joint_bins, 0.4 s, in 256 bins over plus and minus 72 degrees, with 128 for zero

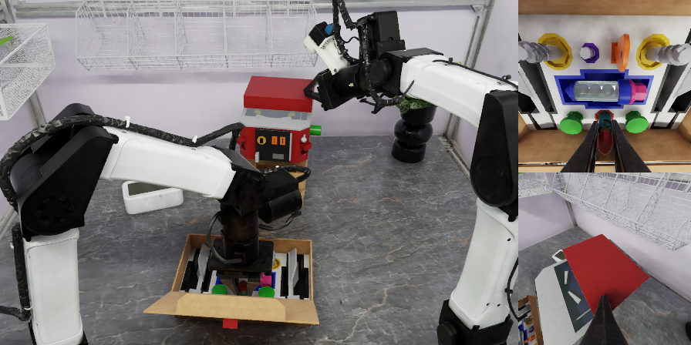R joints 15 94 87 -24 -26 -15, 453 -111 291, 64 61 -47, 69 -72 0, 0. L joints -60 101 70 -57 -1 -53, 158 30 56, 0 -1 -100, -13 -99 1, 17. Camera -357 22 678, 81 -3 -58, -4 -100 0

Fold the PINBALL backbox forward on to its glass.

128 128 128 128 128 128 0 128 128 128 128 128 128 2
